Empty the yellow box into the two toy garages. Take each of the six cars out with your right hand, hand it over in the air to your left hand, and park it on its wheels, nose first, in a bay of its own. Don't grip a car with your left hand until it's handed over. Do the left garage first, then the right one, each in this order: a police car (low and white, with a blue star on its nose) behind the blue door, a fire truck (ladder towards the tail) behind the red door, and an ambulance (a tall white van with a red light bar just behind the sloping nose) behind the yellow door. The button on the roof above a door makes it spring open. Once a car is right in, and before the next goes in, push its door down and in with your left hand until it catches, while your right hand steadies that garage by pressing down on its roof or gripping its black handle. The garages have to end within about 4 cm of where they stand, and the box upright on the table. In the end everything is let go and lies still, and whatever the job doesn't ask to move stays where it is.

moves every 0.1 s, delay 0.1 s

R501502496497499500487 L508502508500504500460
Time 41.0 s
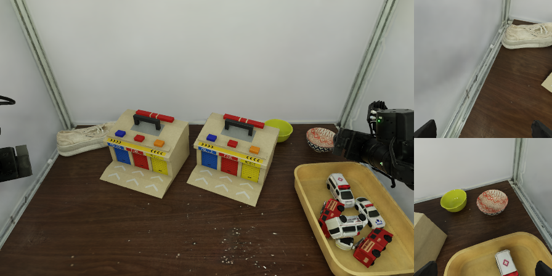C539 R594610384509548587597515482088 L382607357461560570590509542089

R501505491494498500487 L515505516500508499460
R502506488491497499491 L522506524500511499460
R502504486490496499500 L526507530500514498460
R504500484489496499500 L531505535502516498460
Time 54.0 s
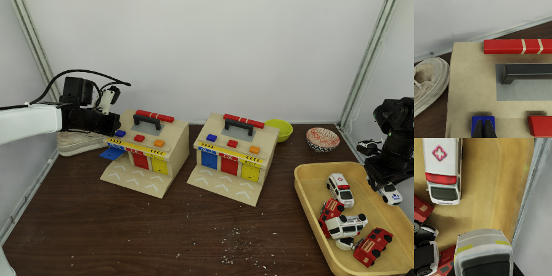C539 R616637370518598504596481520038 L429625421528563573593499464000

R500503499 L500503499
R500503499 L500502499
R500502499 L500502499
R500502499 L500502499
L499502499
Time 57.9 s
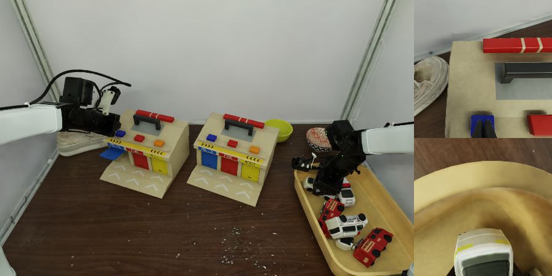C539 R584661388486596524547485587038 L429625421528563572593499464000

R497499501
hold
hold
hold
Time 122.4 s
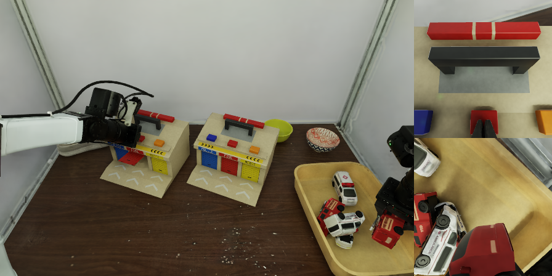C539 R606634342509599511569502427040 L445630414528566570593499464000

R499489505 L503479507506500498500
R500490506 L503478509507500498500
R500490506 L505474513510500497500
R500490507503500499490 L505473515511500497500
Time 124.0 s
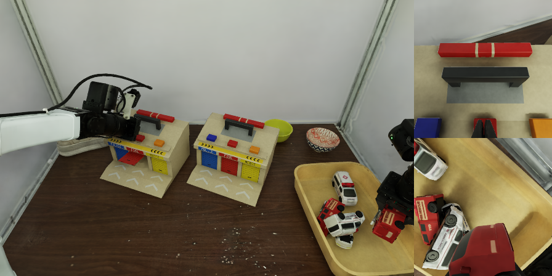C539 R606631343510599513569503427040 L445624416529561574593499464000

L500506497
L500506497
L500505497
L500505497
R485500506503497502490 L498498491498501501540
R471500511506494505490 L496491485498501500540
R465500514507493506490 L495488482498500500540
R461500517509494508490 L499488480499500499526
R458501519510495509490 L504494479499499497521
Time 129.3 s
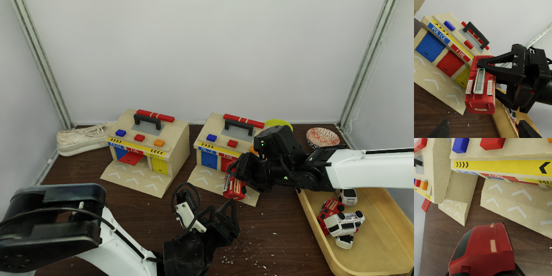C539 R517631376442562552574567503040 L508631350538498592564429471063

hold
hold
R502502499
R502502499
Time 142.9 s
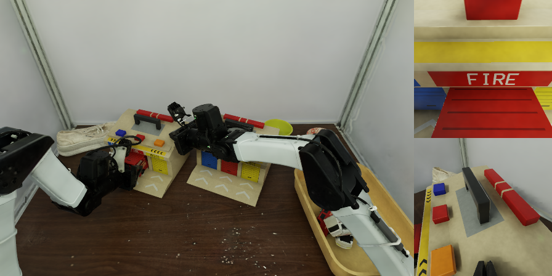C539 R471631416429537560565502576000 L440655405533537587593500464041

R505516497496500496500 L502499500
R504515498496500496500 L502499500
R504514498496500496500 L502499500
R504514497496500496500 L502499500
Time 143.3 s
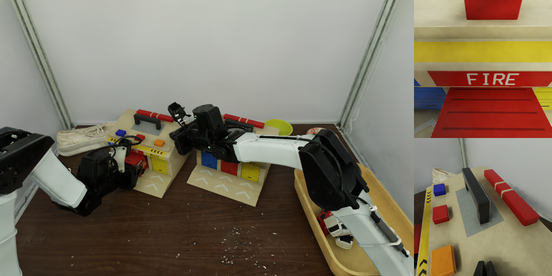C539 R471631416429537560565502576000 L440655405533537587593499464041

R503514497496500496500 L502499500
R503514497496500496500
R503514497496500496500
R502513498497500497500
R502513498497500497500
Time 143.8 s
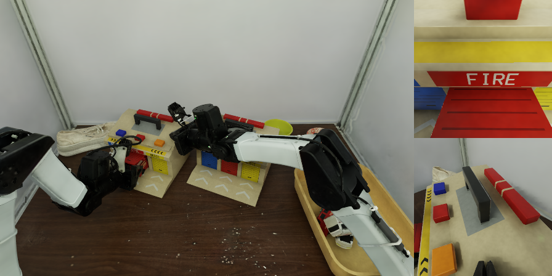C539 R471631415429538560565502576000 L440655405533537587593499464041

R501513498497500497500
R502512499497500497500
R502513499497500497500
R502512499497500497500
R501512498497500497500
R501512498497500497500
R501512498498500497500
R501512499498500497500
R501513499498500497500 L501499500500500500514
R502514499498500497500 L501499500500500500514
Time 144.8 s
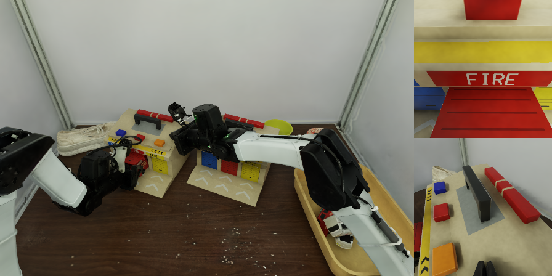C539 R471631415429538559565502576000 L441655405533537587593499464041

R502514498498500497500 L497502492500500500514
R502514498498500498500 L493504486
R502514498498500498500 L486508481
R502514499498500498500 L485511477
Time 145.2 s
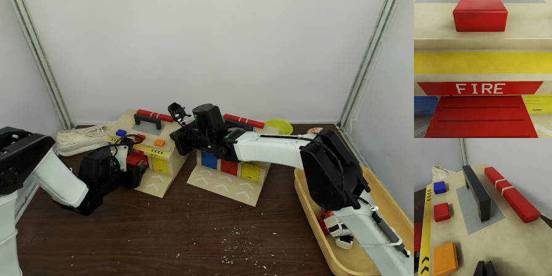C539 R471631415430539560565502576000 L442653405536535587593498462053

R501514499498500498500 L485516478498498502500
R501514499498500498500 L485516482499498502500
R501514499498500498500 L485516485500497502500
R501514499498500498500 L485520485499497503500
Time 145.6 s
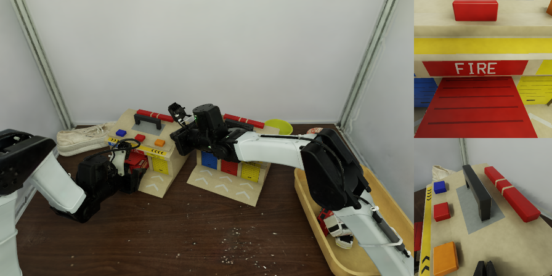C539 R471631415430539559565502576000 L442653402538531587592498461054

R501514499498500498500 L483527485498496503500
R501514499498500498500 L483529484497496504500
R501514499498500498500 L483526485496496504500
R501514499498500498500 L484522486496496504500
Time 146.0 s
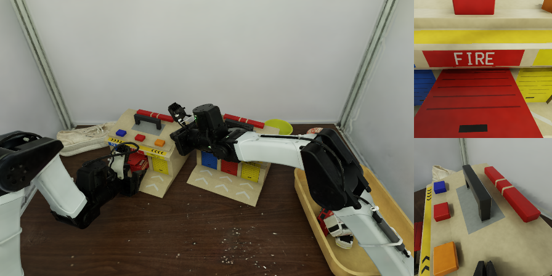C539 R471631415430539559565502576000 L442656401538529588592498461054

R501514499498500498500 L484518488496496504500
R501514499498500498500 L484519488495496504500
R501514499498500498500 L484522487494496504500
R501514499498500498500 L484523487493496505500
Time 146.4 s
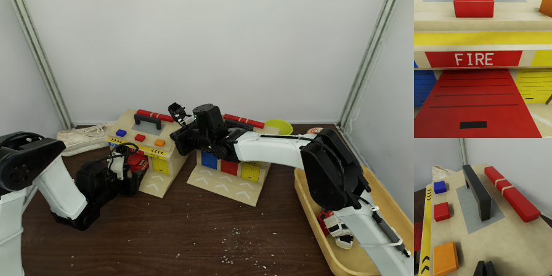C539 R471631415430539559565502576000 L442655401538527588592498461054

R501514499498500498500 L485521489494496504500
R501514499498500498500 L488513494496497503500
R501514499498500498500 L492507498498497503500
R501514499498500498500 L494503501499498502500
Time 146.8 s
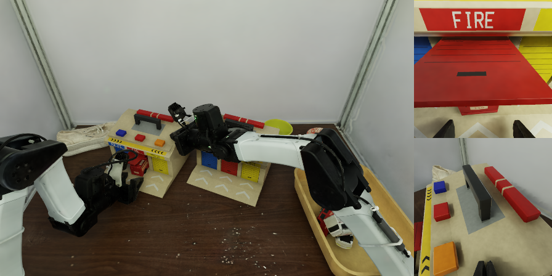C539 R471631415430539559565502576000 L440660397537532587592498462054

R501514499498500498500 L496502501
R501514500498500498500 L497502501
R501514499498500498500 L499501500
R501514499498500498500
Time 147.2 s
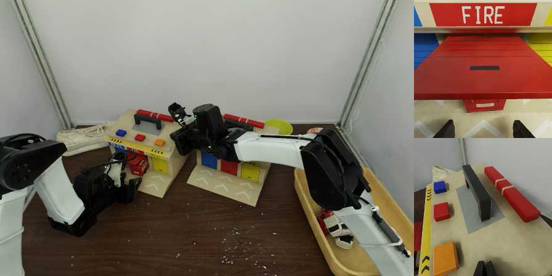C539 R471631415430539559565502576000 L439660398535533588593499463054

R500514499498500498500
R501514499498500498500
R501514499498500498500
R501514500498500498500 L501498501
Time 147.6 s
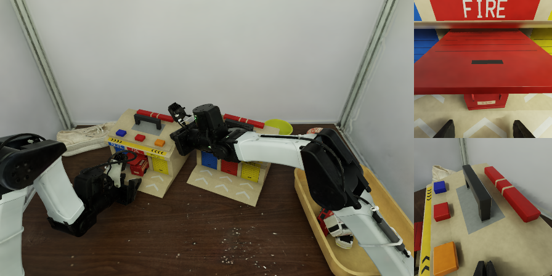C539 R471631415430539559565502576000 L439661397535534587593499463054

R501514500498500498500 L501498501
R501514499498500498500 L501498501
R500514499498500498500 L501498500
R500514499498500498500 L501498501501500500460
R501514499498500498500 L501498501501500500460
R501514500498500498500 L502498503501500500460
R501514500498500498500 L503498506501500500485
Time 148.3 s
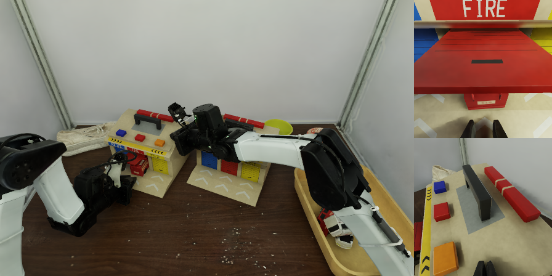C539 R471631415430539559565502576000 L439661397535534587593499463007

R501514499498500498500 L505498513501500500494
R500514499498500498500 L507498519
R500514499498500498500 L509499525
R501514499498500498500 L509502525
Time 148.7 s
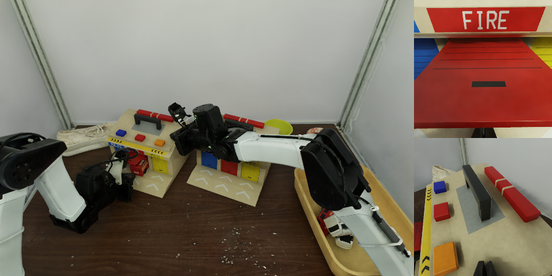C539 R471631415430539559565502576000 L440659401535532588593500463000

R501514500498500498500 L508505521
R501514500498500498500 L507505518
R501514499498500498500 L507505516
R500514499498500498500 L507505516
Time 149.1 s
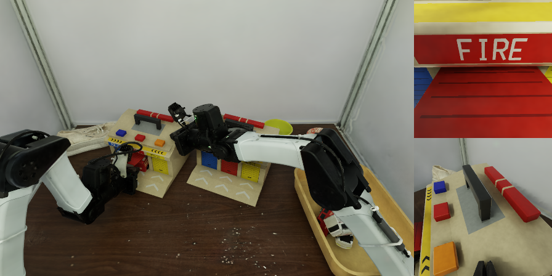C539 R471631415430539559565502576000 L442659407535532588593500463000

R500514499498500498500 L507505515
R501514499498500498500 L507504513
R501514500498500498500 L505504508
R501514500498500498500 L504503505
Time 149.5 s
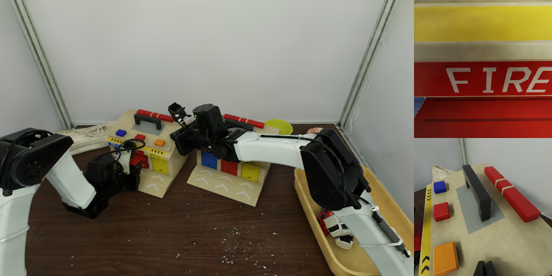C539 R471631415430539559565502576000 L443660410535533588593500463000

R501514499498500498500 L498501489
R500514499498500498500 L493499476
R500514499498500498500 L493499475
R501514499498500498500 L491487470
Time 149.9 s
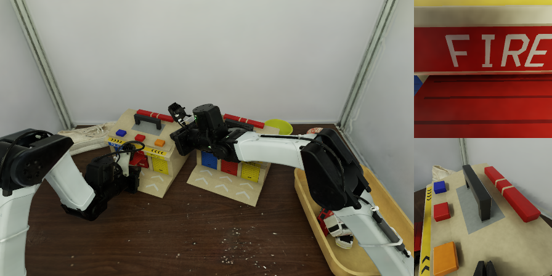C539 R471631415430539559565502576000 L441661407535534587593499463000

R501514500498500498500 L491479470502500499500
R501514500498500498500 L490473466503500498500
R501514499498500498500 L491463468505500498500
R500514499498500498500 L492459471506500497500
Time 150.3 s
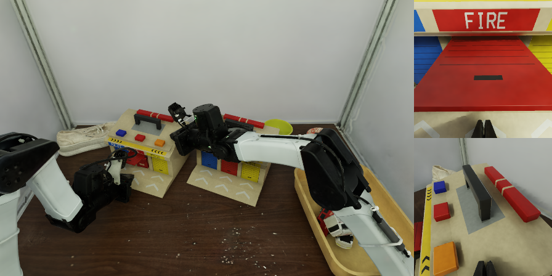C539 R471631415430539559565502576000 L438658396535535587593499463000

R501514499498500498500 L495467477505500498500
R501514500498500498500 L497472485503500499500
R501514500498500498500 L499479491
R501514499498500498500 L500479493
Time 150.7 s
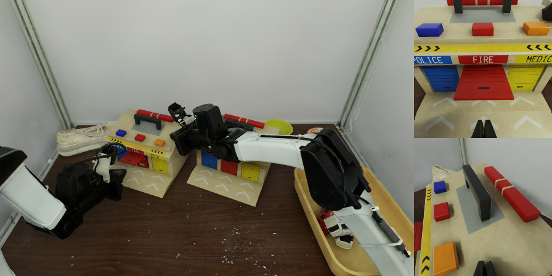C539 R471631415430539559565502576000 L437645391535528589593500463000

R500514499498500498500 L500476493
R500514499498500498500 L502477498
R501514499498500498500 L505479505497500501500
R501514500498500498500 L511487521497500500500
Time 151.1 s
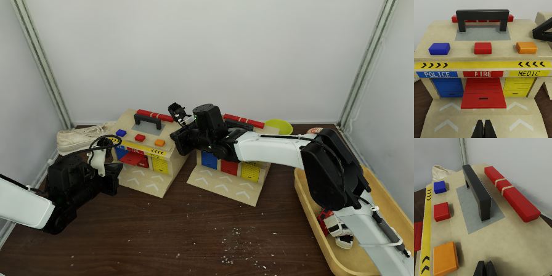C539 R471631415430539559565502576000 L436637389535528589593500463000

R501514500498500498500 L517493534
R501514499498500498500 L518498536
R500514499498500498500 L515517526
R500514499498500498500 L510529514
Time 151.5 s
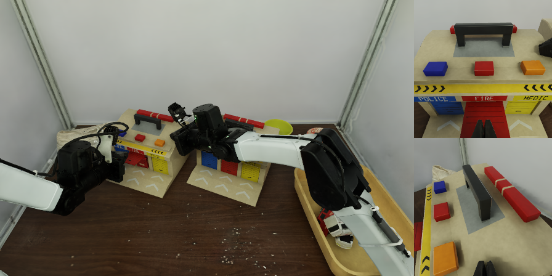C539 R471631415430539559565502576000 L439635398535529589593500463000

R501514500498500498500 L508534509
R501514500498500498500 L508531509
R501514500498500498500 L509525511504500498500
R500514499498500498500 L510523513505500498500
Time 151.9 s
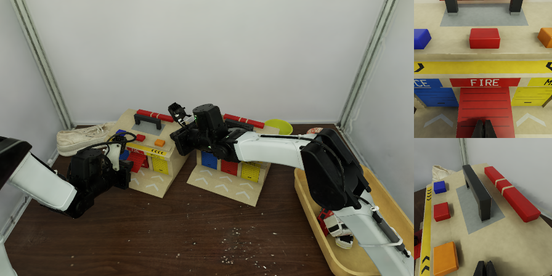C539 R471631415430539559565502576000 L440650401534534587593500464000

R500514499498500498500 L513522522505500497500
R500514499498500498500 L517519531506500497500
R501514500498500498500 L520516538507500497500
R501514500498500498500 L518507532507500497500
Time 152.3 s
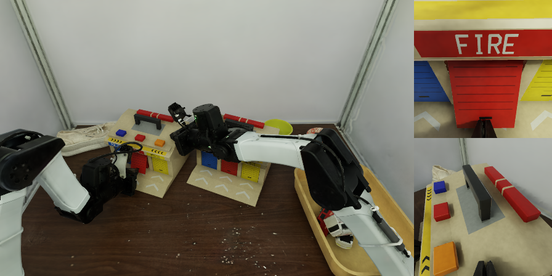C539 R471631415430539559565502576000 L442661407534535587593500464000

R501514500498500498500 L512500517505500497500
R500514499498500498500 L507500504
R500514499498500498500 L503497493
R500514499498500498500 L500493486
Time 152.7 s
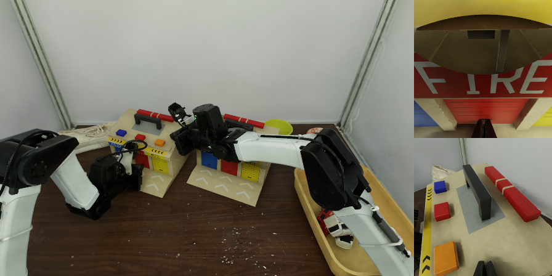C539 R471631415430539560565502576000 L444661411534531589593500464000

R502496502498500498500 L495476475
R503477504498500498500 L492458466
R503478503 L495459475
R500478502 L499468488503500498500
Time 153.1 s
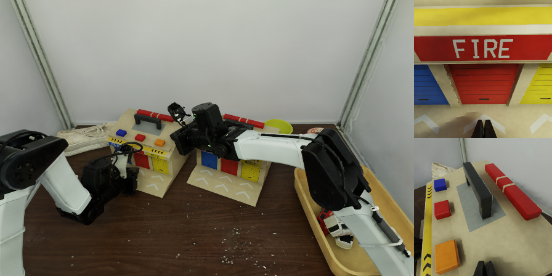C539 R472631414431543558565502576000 L441655404534531589593500464000

R498478504503499503500 L502493496
R498478505504499504500 L502512494495500500500
R497477505504499504500 L502511495496500500500
R497477506504499504500 L502510495496500500500
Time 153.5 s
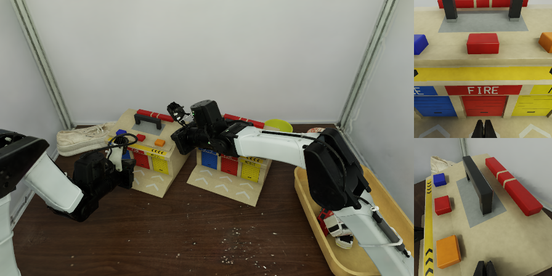C539 R472631414432546557565502576000 L441648403535527590593501464000

R497478506505500504500 L502508496
R497478506505500505500 L502506497
R497479507506500506500 L501504498
R497479507506500506500 L500502499
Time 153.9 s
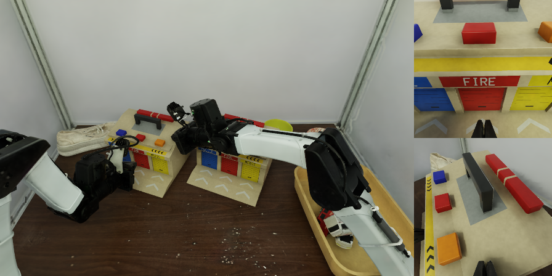C539 R472631413433549556565502576000 L441650402535530589593500463000

R497479507506500505500
R497480507506500505500
R497480507506500505500
R497480506506500505500
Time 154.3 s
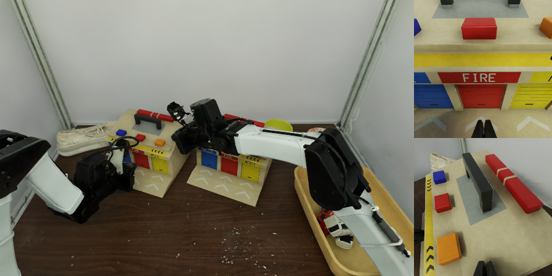C539 R473631414433548556565502576000 L441650402535530589593499464000

R496481505505500505500
R494483501505499504500
R493486499504499503500
R494489498503499502500
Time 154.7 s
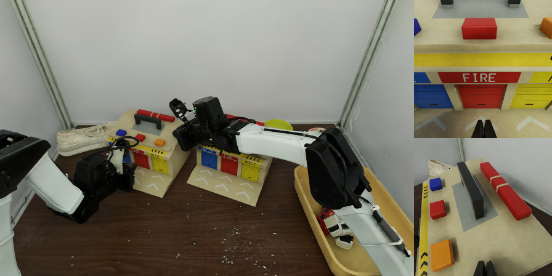C539 R473629416432545558566502575000 L441650402535530589593499464000

R495492497
R496496497
R498499497
hold
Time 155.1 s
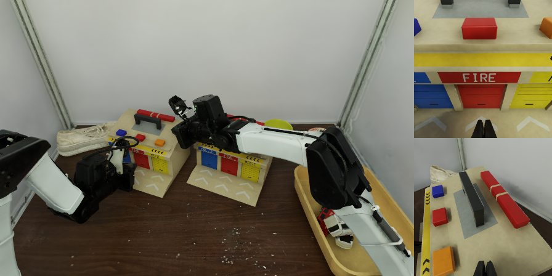C539 R472626416431542559566502576000 L441650402535530589593499464000

hold
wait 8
R504491498499500500540 L498492497499500501500
R508481497499500500540 L496486494497500501500
R513475493499500500540 L495480491495500502500
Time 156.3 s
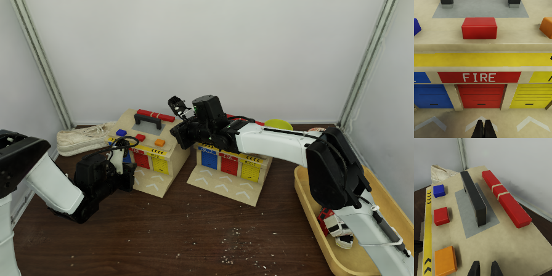C539 R472627416432544558565502576038 L441650401535532588593499464000

R517467490500501501536 L495473490494500502500
R522465485500502503532 L496475490493500503500
R526473482499503503517 L497482489491500504500
R534488480494507504500 L501486491489500504500
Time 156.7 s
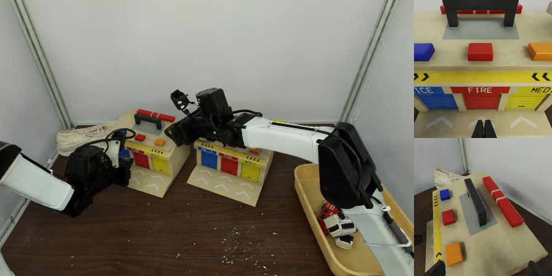C539 R476619412431543558565502576073 L440642399534533588593499464000

R537497479490511505500 L505484494490500504500
R542503478486516507500 L511479498491500504500
R544501479485519509500 L515476499492500504500
R536498486488517509500 L512481500493499503500
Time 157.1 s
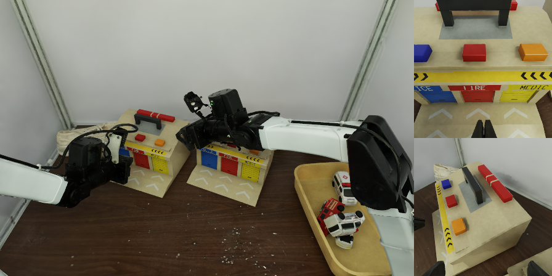C539 R486619405436549559571509570073 L442639397534542584593499463000

R533498489490517509500 L511481499493499503500
R531501490490516509500 L510481499492498503500
R535509486488517507500 L513476499492498503500
R537509485487517507500 L516470499493498502500
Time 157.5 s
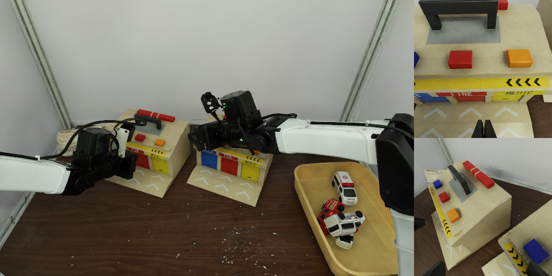C539 R496618400441551563579520558073 L446636397532550580593500463000

R537506484487518508500 L516470498493498502500
R539508483486518507500 L514472497492498503500
R543512480483519507500 L512474498492498503500
R547516478481521507500 L511477499492498503500
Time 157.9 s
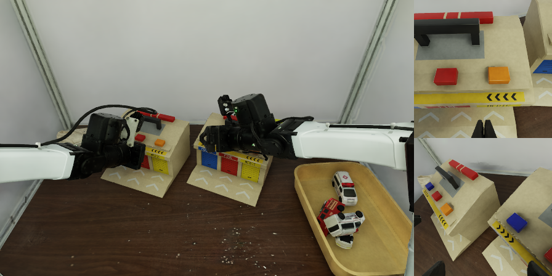C539 R505617395446554565584533542073 L453627397532555577593500462000

R541518481484518505500 L507484498493498502500
R543519481483519505500 L507491501493498503500
R546520481483520505500 L508495504493498503500
R542521484484517503500 L508496505494498503500
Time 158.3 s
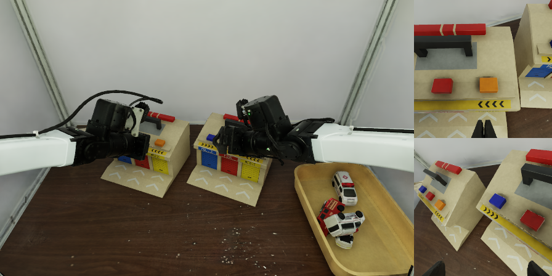C539 R514617389451558565586542528073 L456623398531559575593499463000

R546521483483519503500 L510494513496498502500
R548520482482520504500 L511495518497499501500
R543523482484518503500 L510495519497499501500
R547524479482519503500 L510498522
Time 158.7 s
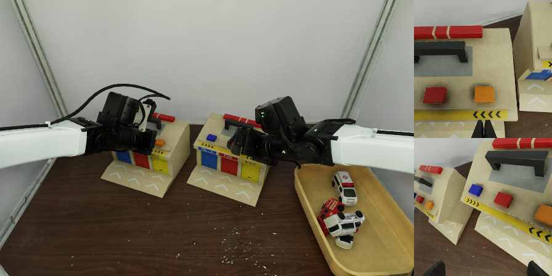C539 R525618384457565563586550507073 L460624403529562573593499463000

R547523478482520503500 L509498524
R543524481483517502500 L508496523
R545525479482518502500 L504495515
R547526477481519503500 L499494507
